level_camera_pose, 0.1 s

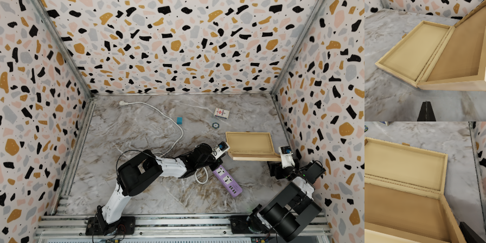R 440 889 384, -8 60 80, 98 -8 17, 80. L 190 897 420, 80 43 42, 45 3 -89, 0. Camera 964, -1 82 57, 100 1 0
R610722346492560580598492517080 L547724355580543542545503411000

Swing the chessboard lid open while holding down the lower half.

R610723346491560579598493516080 L544723355579541546544515411000
